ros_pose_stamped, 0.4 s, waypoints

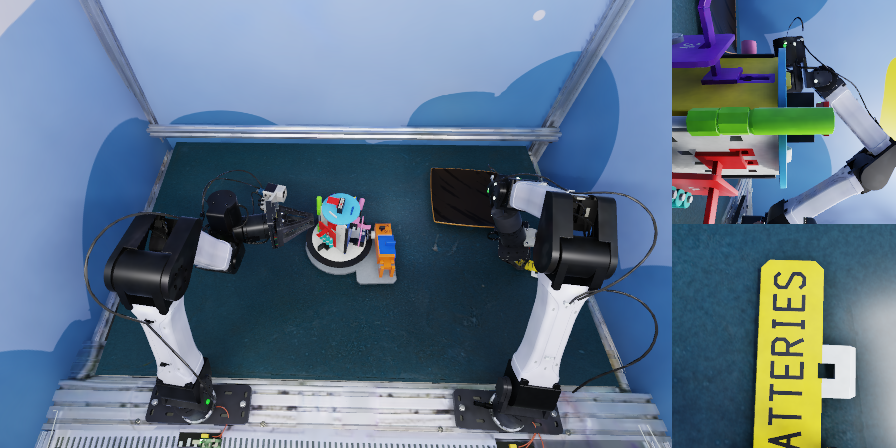R 351 -424 15, -16 -48 -86, -96 27 2, 29. L 358 102 159, 20 -98 -3, 1 -3 100, 13. Camera -123 27 847, 57 2 -82, 2 -100 0
right_pose: {position: {x: 0.3508, y: -0.4244, z: 0.0151}, orientation: {x: 0.586, y: -0.767, z: 0.148, w: 0.215}}
right_gripper: {position: 0.0295}
left_pose: {position: {x: 0.3583, y: 0.1016, z: 0.1586}, orientation: {x: 0.714, y: 0.076, z: 0.069, w: 0.693}}
left_gripper: {position: 0.0133}

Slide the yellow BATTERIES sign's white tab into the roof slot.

right_pose: {position: {x: 0.3547, y: -0.4238, z: 0.0414}, orientation: {x: 0.584, y: -0.770, z: 0.156, w: 0.206}}
right_gripper: {position: 0.0060}
left_pose: {position: {x: 0.3582, y: 0.1016, z: 0.1587}, orientation: {x: 0.714, y: 0.076, z: 0.069, w: 0.693}}
